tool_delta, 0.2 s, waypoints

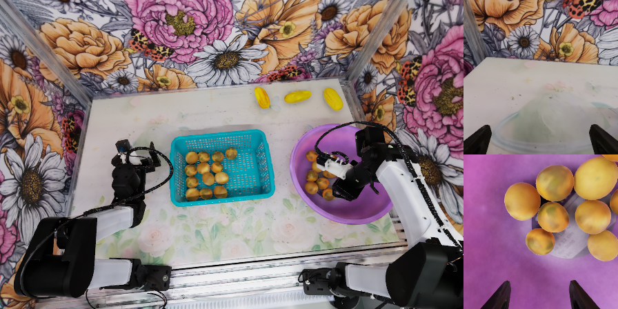R 331 711 215, -4 100 1, 65 1 76, 56. L -328 706 354, -20 23 95, 98 -1 21, 93. Camera 822, -1 91 42, 100 1 0

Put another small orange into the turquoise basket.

R501500535499500500501 L500500500500500500500
